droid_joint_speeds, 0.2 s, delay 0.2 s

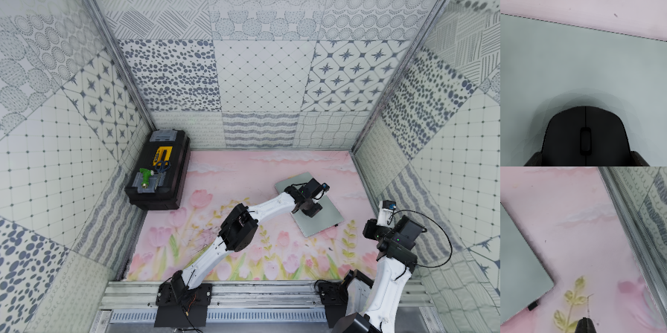R joints -43 38 34 -39 -20 -17, 216 -413 161, 74 -19 -65, -26 -97 0, 0. L joints -58 146 130 -38 2 0, 341 -233 54, 28 -52 -81, -85 -53 5, 56. Camera -105 61 907, 63 -1 -78, -1 -100 0

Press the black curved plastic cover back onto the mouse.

[0.00, 0.00, 0.00, -0.01, 0.00, 0.00, 1.00, 0.00, 0.01, -0.08, 0.08, -0.01, 0.01, 0.83]
